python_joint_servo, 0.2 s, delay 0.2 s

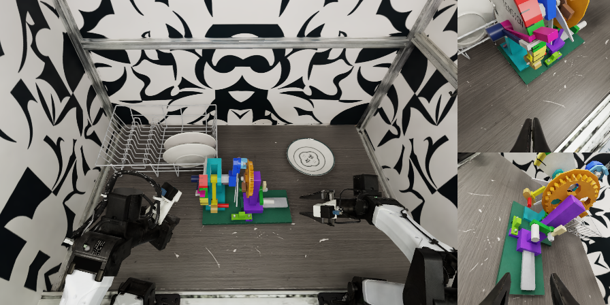R joints -6 74 38 -30 -69 -101, 250 -172 159, 24 91 -34, 82 -1 57, 41. L joints -11 38 52 -61 20 16, 172 207 227, 52 -48 -70, -61 -79 9, 0. Camera -125 73 887, 63 -2 -78, -1 -100 1
right.servo_j([-0.098, 1.285, 0.666, -0.529, -1.197, -1.766])
right.gripper.move(0.041)
left.servo_j([-0.188, 0.663, 0.908, -1.072, 0.356, 0.278])
left.gripper.move(0.000)

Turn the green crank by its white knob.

right.servo_j([-0.093, 1.290, 0.664, -0.544, -1.200, -1.770])
right.gripper.move(0.042)
